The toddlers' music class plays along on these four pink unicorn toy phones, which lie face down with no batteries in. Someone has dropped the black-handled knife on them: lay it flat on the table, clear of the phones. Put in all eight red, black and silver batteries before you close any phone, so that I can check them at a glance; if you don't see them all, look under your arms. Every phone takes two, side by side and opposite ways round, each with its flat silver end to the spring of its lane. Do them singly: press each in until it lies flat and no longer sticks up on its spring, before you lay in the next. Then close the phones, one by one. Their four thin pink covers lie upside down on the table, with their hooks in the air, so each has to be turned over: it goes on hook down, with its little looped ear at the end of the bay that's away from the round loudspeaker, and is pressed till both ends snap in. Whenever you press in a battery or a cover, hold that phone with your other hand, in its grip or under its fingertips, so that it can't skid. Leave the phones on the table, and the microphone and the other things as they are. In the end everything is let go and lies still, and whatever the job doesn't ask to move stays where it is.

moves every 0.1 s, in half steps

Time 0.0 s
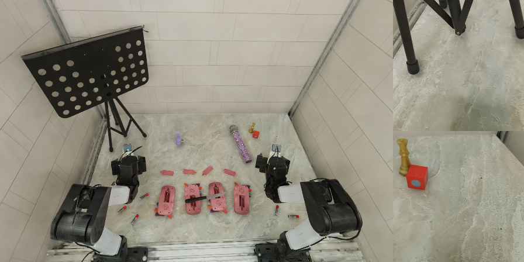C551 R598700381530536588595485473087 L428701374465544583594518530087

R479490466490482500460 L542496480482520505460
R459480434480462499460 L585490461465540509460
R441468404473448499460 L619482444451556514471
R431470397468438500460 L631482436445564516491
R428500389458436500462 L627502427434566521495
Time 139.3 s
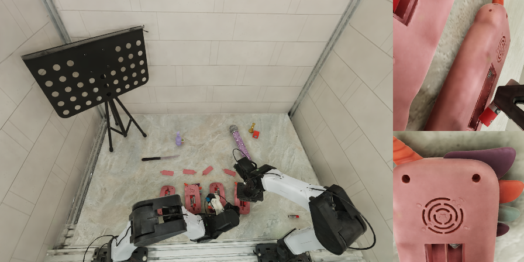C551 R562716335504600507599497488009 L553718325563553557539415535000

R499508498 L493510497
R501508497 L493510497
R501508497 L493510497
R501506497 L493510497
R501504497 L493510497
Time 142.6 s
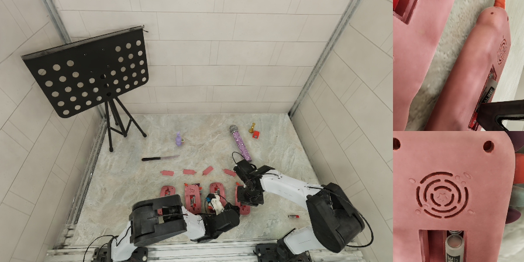C551 R562718330503600499599497489017 L553718325563553557539415535000

R494474519511500502500 L494508499
R495452525517500500500 L494506499
R496450537510500500500 L494506499
R499458544500500500500 L494506499
R506476533494500499482 L494508499
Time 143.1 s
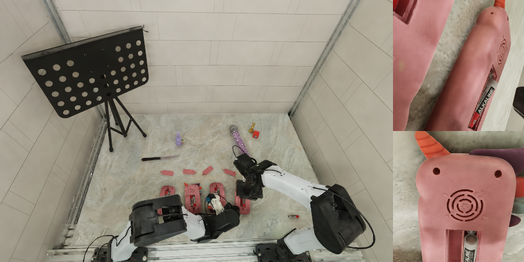C551 R560712336501600503599499489011 L553718325563553557539415535000

R511494512493500497482 L494508499
R508498494493498497500 L494506499
R504496495 L494506499
R503496498 L494506499
R503496501 L494506499
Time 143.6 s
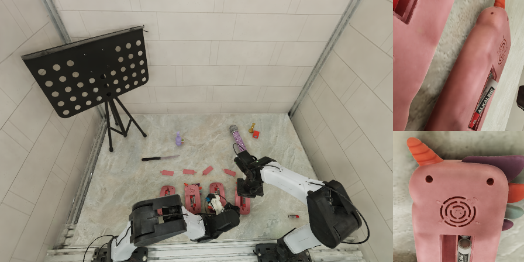C551 R562712336502600500599498490000 L553718325563553557539415535000

R499508503 L494506499
R499524503 L494506499
R499522503 L494506499
R499518503 L494508499
R501512502 L494506499
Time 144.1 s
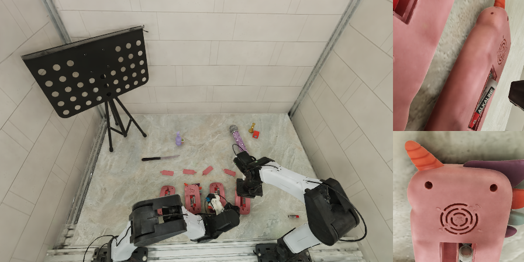C551 R561714337502600499600498490000 L553718325563553557539415535000

R502510499 L494506499
R503516498 L494506499
R503520498 L494506499
R503524498 L494506499
R502522499 L494506499
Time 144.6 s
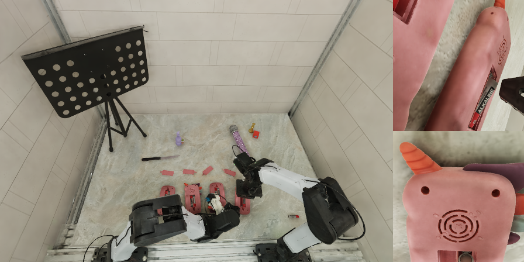C551 R561716337502600499600497490000 L553718325563553557539415535000

R500516500 L494506499
R500510500 L493508497
R502514496 L494506499
R506520491497502499500 L494508499
R508526487495502496500 L494506499
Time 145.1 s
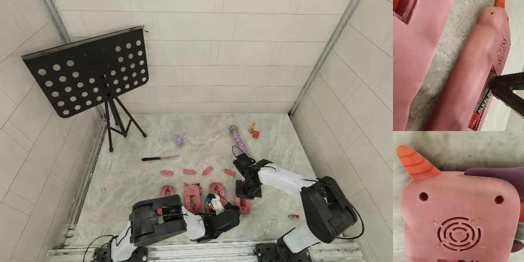C551 R561717337502600500600498490000 L553718325563553557539415535000

R510530483492502496500 L494506499
R512536479491502494500 L494506499
R515540475488502494500 L494506499
R513528476491502494500 L494508499
R513528476491502494500 L494506499
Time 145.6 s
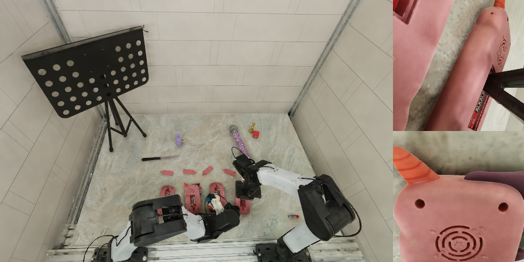C551 R561719337502600499600498490000 L553718325563553557539415536000

R513528476491502494500 L494508499
R513528476491502494500 L494506499
R513528476491502494500 L494506499
R513528476491502494500 L494508499
R513528476491502494500 L494506499
R513528476491502494500 L494508499
R506492488496500498500 L494506499
R500456500500500500500 L494506499
R502446499 L494506499
R501440502 L494508499
R518450495504512499500 L494506499
R535460483504524495500 L494506499
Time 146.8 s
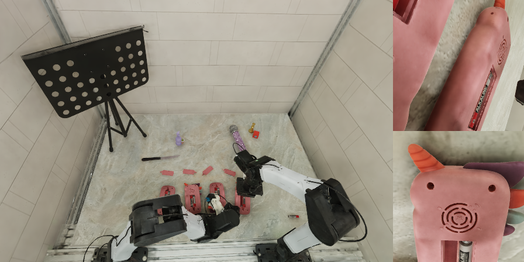C551 R562712337502600500599498488000 L553718325563553557539415536000

R559468474508542490528 L494506499
R578474468509554484528 L494506499
R604484457512574479518 L494506499
R617488455515586475500 L494506499
R624490454516598474500 L494506499
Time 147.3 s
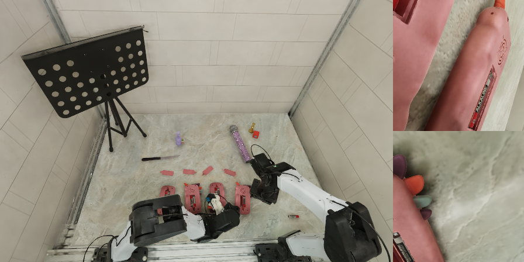C551 R575708332508600503590494457027 L553718325563553557539415536000

R625490455518604473500 L494506499
R625490455520608472500 L494506499
R624492451520612472500 L494506499
R618496453520608472500 L493506497
R614504453518602473500 L494506499
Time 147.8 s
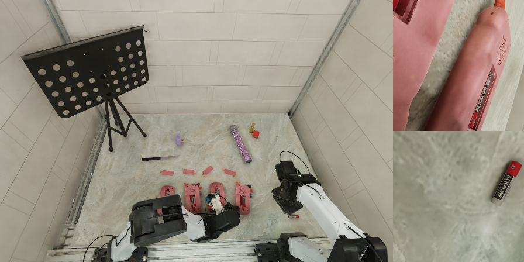C551 R601706323524597503535494406027 L553718325563553557539415536000

R601522460513580476500 L494506499
R589534467511562478500 L494506499
R559526486509536482500 L494506499
R534510501510518486500 L494506499
R521498510508508487500 L494506499
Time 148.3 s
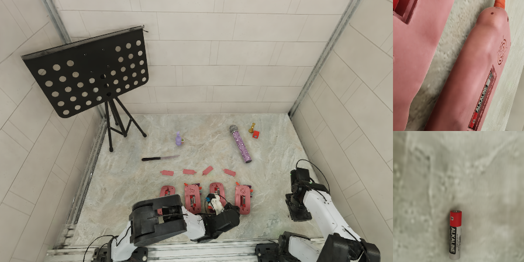C551 R612711317531595497503496400027 L553718325563553557539415536000

R515498504505504489500 L494506499
R513498501503504491500 L494506499
R512498499502504492500 L494506499
R511500498503504493500 L496506498
R506500498 L494506499
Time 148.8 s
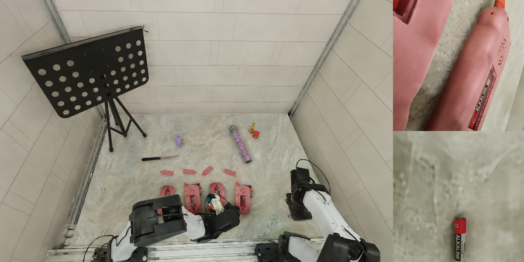C551 R614711318533594498501497400027 L553718325563553557539415536000

R503500498 L494506499
L494506499
L494506499
L494506499
L494506499
R498518501 L494506499
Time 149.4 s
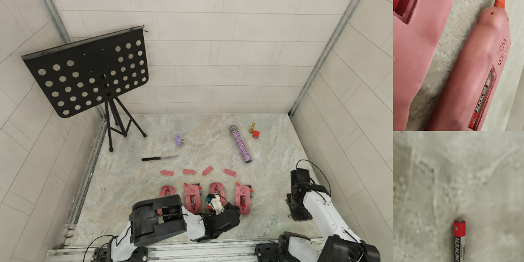C551 R614711318535594498500498400027 L553718325563553557539415536000

R498538501 L494506499
R497550499 L494506499
R498552504 L494506499
R499540513 L494506499
R501530516 L494506499
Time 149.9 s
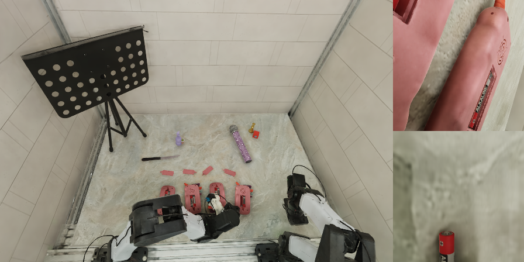C551 R614719316534594496500496400027 L553718325563553557539415536000

R500520514 L494506499
R498516511 L494506499
R497514507 L496506498
R498514504 L494506499
R497510502 L494506499
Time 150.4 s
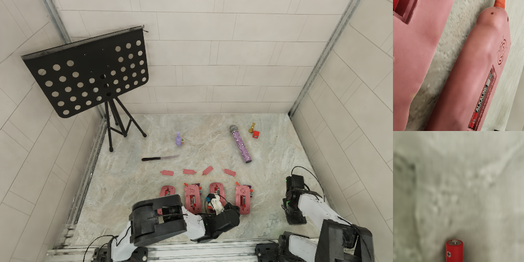C551 R614723317535594498499499400027 L553718325563553557539415536000

R497506502 L494506499
R497504502 L494506499
R496504501 L494506499
R496504501 L494506499
R497502499 L494506499
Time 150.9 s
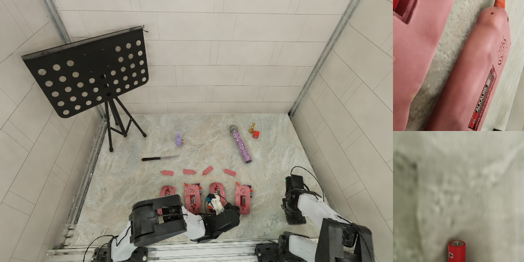C551 R614723318535594499500499400027 L553718325563553557539415536000

R497502499498500501473 L494506499
R497502499498500501473 L494506499
R497502499497500502490 L494508499
R496502498497500502491 L494506499
R497502499497500502491 L494506499
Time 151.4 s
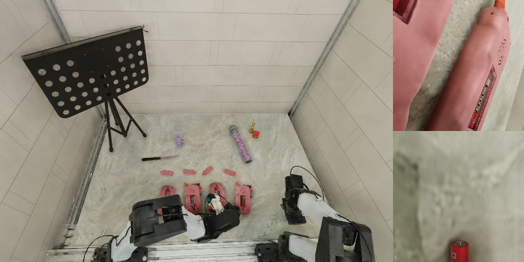C551 R614723318536593498500498400009 L553718325563553557539415536000

R496502498499500503491 L494506499
R494470499 L494506499
R493436500498496504491 L496506498
R476420507497480507491 L494506499
R459418514495462511491 L494506499
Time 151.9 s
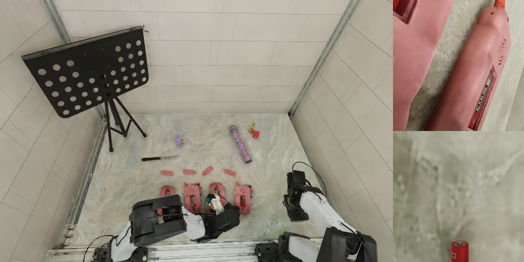C551 R613715320536593502504500400009 L553718325563553557539415536000

R427444507484436516491 L494506499
R409462502476420519491 L494506499
R392476509474404523491 L494506499
R385480516475398524491 L494508499
R378484521475396524491 L494506499
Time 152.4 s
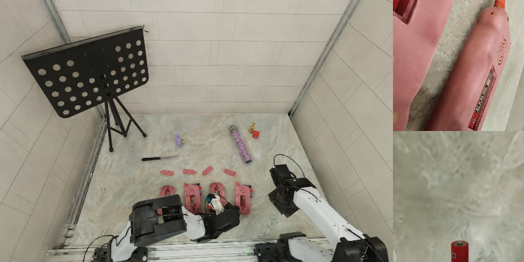C551 R595709324525597507557492418009 L553718325563553557539415536000

R375486523475396524491 L494506499
R374486526478402525491 L494506499
R374484526479406526491 L494506499
R382488526483420524491 L494506499
R388490524484432523491 L494506499
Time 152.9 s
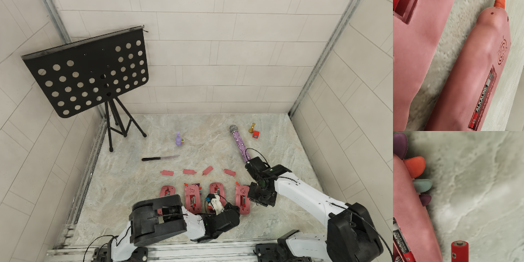C551 R572708329511599503594491466009 L553718325563553557539415536000

R406498519489450520491 L494506499
R420502518493464517491 L494508499
R446508513497480514491 L494506499
R462512512498488511491 L494506499
R474506508500494510491 L494506499
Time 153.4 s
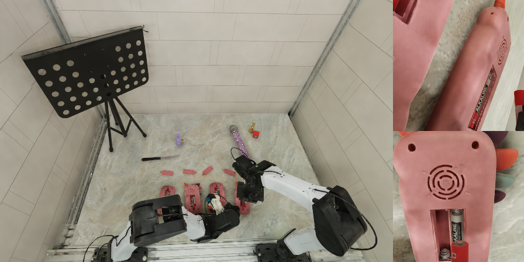C551 R562711331506600500598494483009 L553718325563553557539415536000

R480502506500496510491 L494506499
R482496503501496509491 L494506499
R486496500500496507491 L494506499
R487496499497496507491 L494506499
R489496498497496507491 L494506499
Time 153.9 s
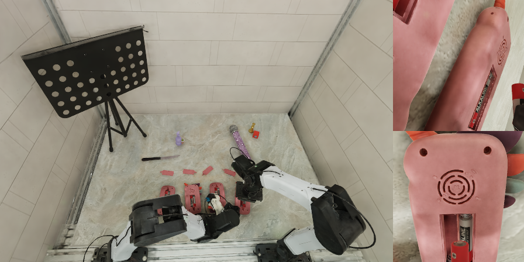C551 R560711332504600501599496484009 L553718325563553557539415536000

R492496498499496506491 L494508499
R493496500 L495506496
R496496501 L493506497
R497496502 L494506499
R497496502 L494506499
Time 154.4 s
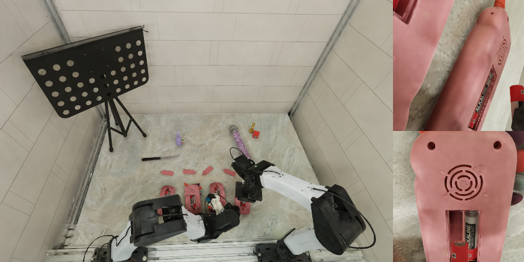C551 R559711332502600500599497485009 L553718325563553557539415536000

R499496503 L494506499
R499496503 L494506499
R499496503 L494506499
R499496503 L494506499
R499496503 L494506499
R499496503 L494508499
L494506499
L494506499
L494506499
L494506499
L494506499
R499516498498500501491 L494506499
R498530497 L494506499
R497530495 L494508499
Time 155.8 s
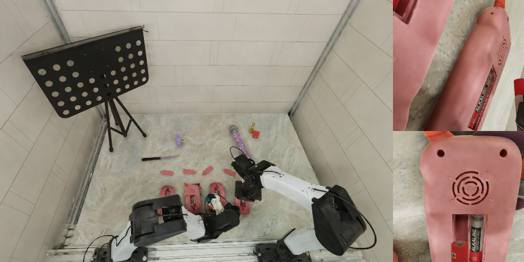C551 R559711333501600502599499485009 L553718325563553557539415536000

R500530490 L496506498
R502524489492500498491 L494506499
R504522488492500498491 L494506499
R505530487492500498491 L494506499
R505538487493500497491 L494506499
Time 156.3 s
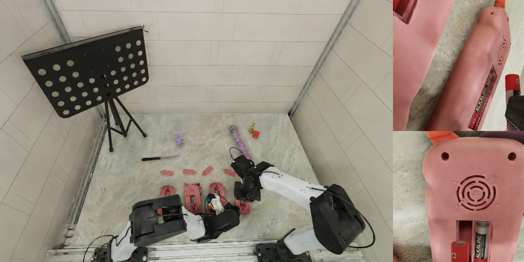C551 R558713333500600502599500486009 L553718325563553557539415536000

R506534488493500497491 L494506499
R504524492 L494506499
R501516494 L494506499
R503514493 L494506499
R506514491 L494508499
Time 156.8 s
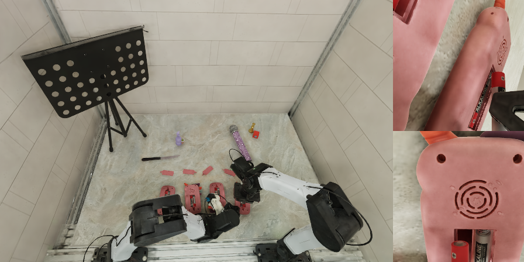C551 R558715333500600501599500486009 L553718325563553557539415536000

R505514489494500499491 L494506499
R505512489 L494506499
R504506495 L494506499
L494506499
L494506499
L494506499
R500504500 L494506499
R500506500 L495506496
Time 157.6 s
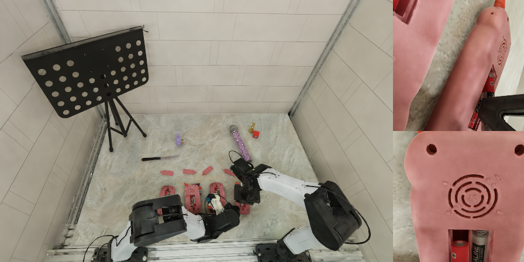C551 R559717331501600499599499486009 L553718325563553557539415536000

R503506515508500497491 L496506498
R504504531515502494491 L494506499
R504500531515502494491 L494506499
R505500525513502494491 L494506499
R504498517509502496491 L494506499
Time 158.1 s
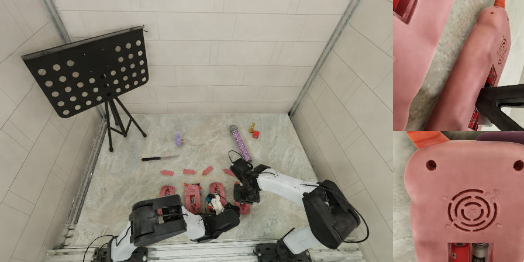C551 R559718333502600502599498486009 L553718325563553557539415536000

R506498515508502494491 L494506499
R506498515508502494514 L494508499
R506498515507502495508 L494506499
R505498514508502497506 L494506499
R496498515508502502500 L494506499
R497498514507500500500 L494506499
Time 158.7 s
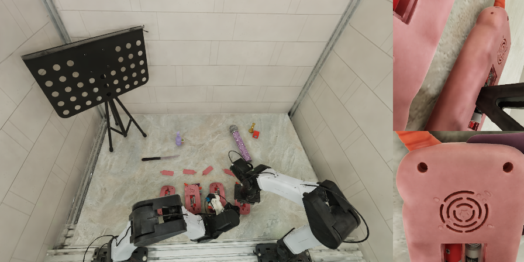C551 R560718333504600502599496486017 L553718325563553557539415536000

R497498514507502500500 L494506499
R497498514507502500500 L494506499
R497476507499502503500 L494506499
R496452501492502503500 L494506499
R494450487492500503500 L494506499
R496458469492500503500 L494506499
R502476457488500501482 L494506499
R504484461488500501482 L494506499
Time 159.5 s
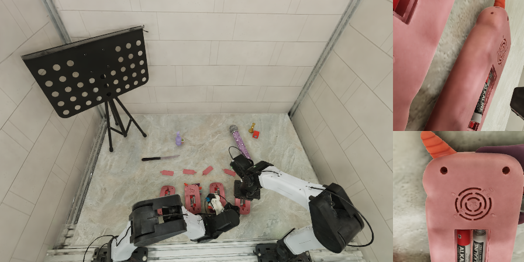C551 R558712335503600505599498486002 L553718325563553557539415536000

R504492468488500501500 L494506499
R502492472489500502500 L494506499
R501494473489500502500 L496506498
R501492473489500502500 L494506499
R501508477492500503500 L494506499
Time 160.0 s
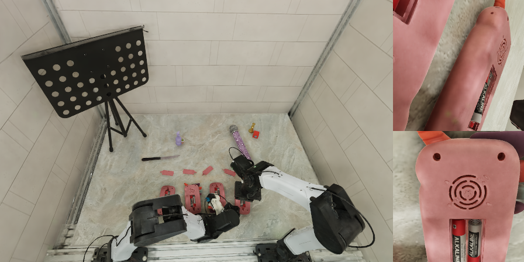C551 R559712333503600502599497486000 L553718325563553557539415536000

R500524483 L494506499
R498524489 L496506498
R493514500 L494508499
R488506508 L494506499
R491504508 L494506499
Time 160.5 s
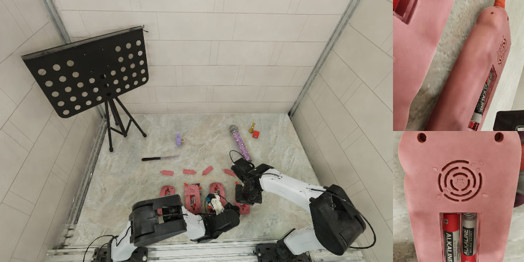C551 R560714330503600500599497486000 L553718325563553557539415536000

R492510506 L494508499
R493516505 L494506499
R495520503 L494506499
R498524501 L494506499
R497518502 L494506499
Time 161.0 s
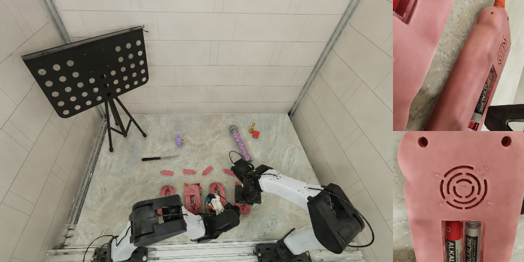C551 R559716330502600500599498486000 L553718325563553557539415536000

R497512502 L494506499
R497514499497500499500 L494506499
R501520494496500498500 L494506499
R505526489492500496500 L494506499
R507530485492500496500 L494506499
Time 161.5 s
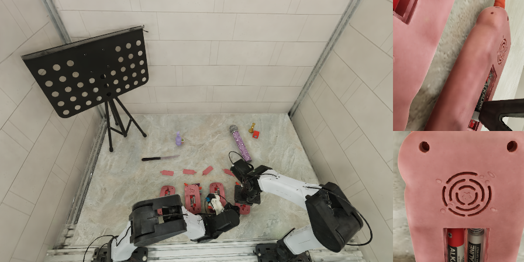C551 R559717331502600501599498486000 L553718325563553557539415536000

R509534482488500494500 L494506499
R512538479488500494500 L494506499
R510530483490500492500 L494506499
R510526483491500494500 L496506498
R510526483491500494500 L494506499
R510526483491500494500 L494506499
R510526483491500494500 L494506499
R510526483491500494500 L494506499
R510526483491500494500 L494508499
R510526483491500494500 L494506499
R506492491496500498500 L494506499
R500456500500500500500 L494506499
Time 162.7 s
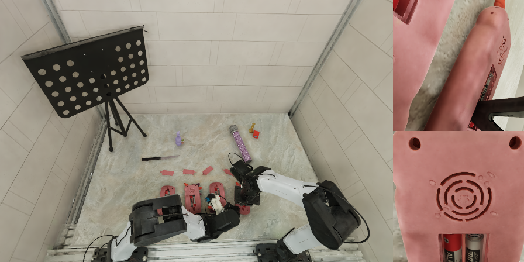C551 R560719330503600499599497486000 L553718325563553557539415536000

R500448500 L494506499
R498442504 L494506499
R497454514501490502500 L494506499
R498466518499480498500 L496506498
R493472536499460498540 L497500499500500500500
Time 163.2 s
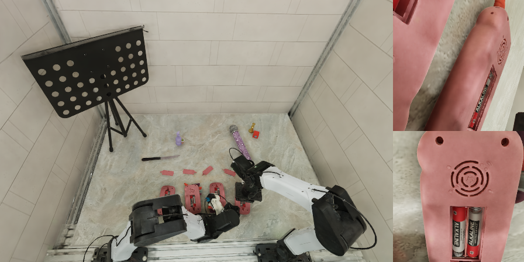C551 R558710332502600500600498491007 L553718325563553557539415536000

R489478551499446498540 L500494500501500497500
R491486567497428499533 L511474505502500489500
R489490576497414499508 L521454505505500482500
R487492584499402498500 L515440504503500486500
R483492585500394500500 L507428503502500492500
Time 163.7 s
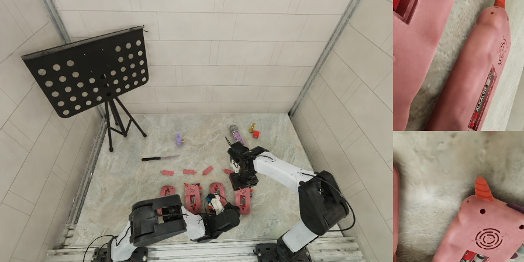C551 R555708344502600501596498528046 L553718325563553557540415536000

R483494585500390500500 L494418509499504491500
R486496585499390498500 L489406515497506485500
R489502583497396499500 L483394529494510470540
R490508580496404498500 L486386539494514460540
R491522572496422498500 L482384544497520446537
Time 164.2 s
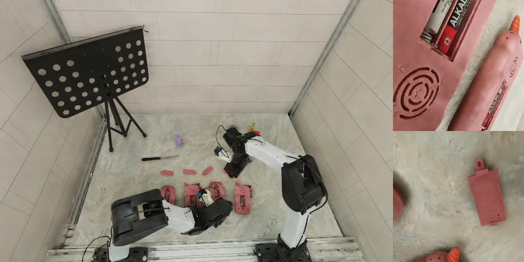C551 R550708363500600503559498581046 L541716326562564546546423544042

R492534569498438497500 L480386548500526440513
R498530543496460498500 L478384549506530435507
R504518524499476498500 L478382552512532433500
R506506513500488500500 L479376551523534431500
R505500511500492500500 L478370552532534430500
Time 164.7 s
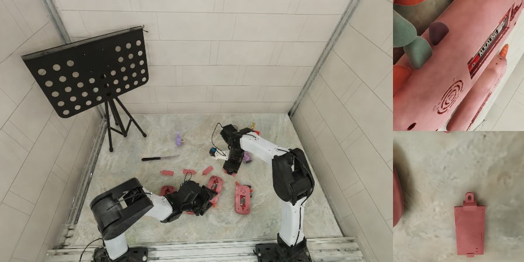C551 R549712368500600501541499591046 L526714334578554532534421551052

R505500511 L479360554542536430500
R504500512 L479356554550538429500
R503502508 L475358551558540433500
R502504503 L467364547564542438500
R502506499 L463364545571544444500
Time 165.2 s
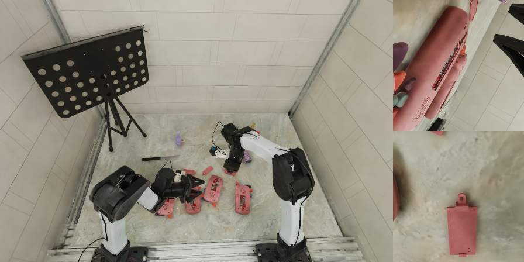C551 R550711370500600502539498592046 L513708345593530523518412543052

R502504499 L458366541577546449500
L454368542583548455500
L450374540588550461500
L470392523577540471500
L491412504564530480500
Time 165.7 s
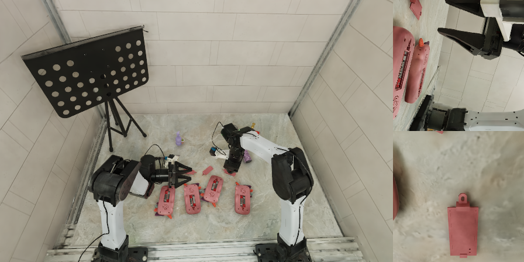C551 R550712370500600501539499592046 L502698354599509510506403523052

L506430491553520485500
L508438497547514487500
L508440504545508488500
L508442509544504489500
L507446510541502489500
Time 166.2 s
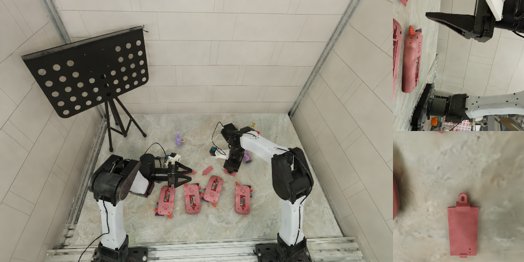C551 R550712370500600501539499592046 L503695352600504502504401514052

L504452509535500491500
L501460509529500492500
L499470506521498495500
L501476504515498497500
L499482503511498498500
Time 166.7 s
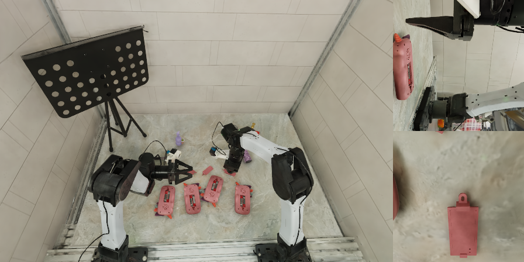C551 R550712370500600501539499592046 L503691353600501501501400503052

L499488503506498498500
hold
hold
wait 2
R491518504
R484538509500496500500
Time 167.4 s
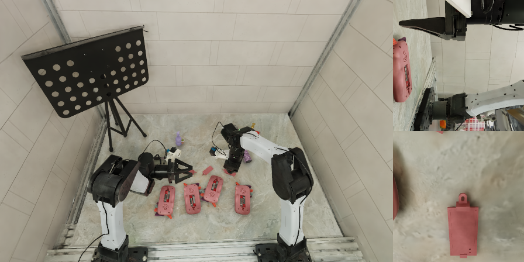C551 R550713370501600501539499592046 L503689353600500501500400500052

R479552512
R477560513
R480546509
R480536506506498501500
R486528500
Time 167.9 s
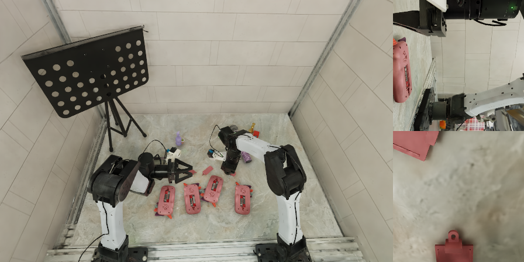C551 R548720372500600502538498592046 L503689353600500502500400500052

R491530494
R496534491
R496534488
R496528488
R496522491
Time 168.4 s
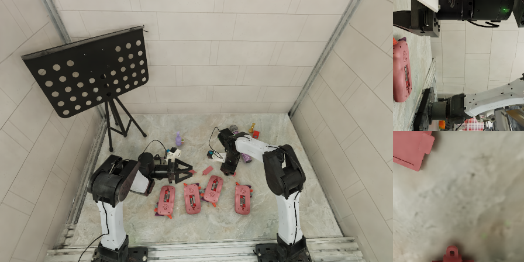C551 R548723372500600502539498592046 L503689353600501502501400501052

R496518491
R496518491
R496518488
R496516488
R498514489
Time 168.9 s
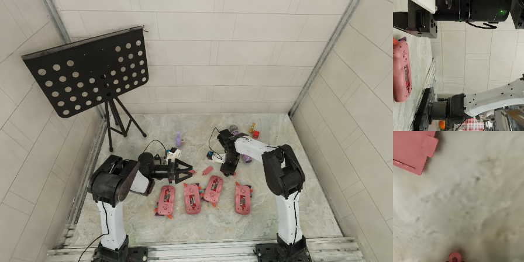C551 R547724372500600503538497592046 L503690353600501502501400501052

R498510494
R498510494
R499506496497498499469
R499500498497498499469
R500502500500500500483
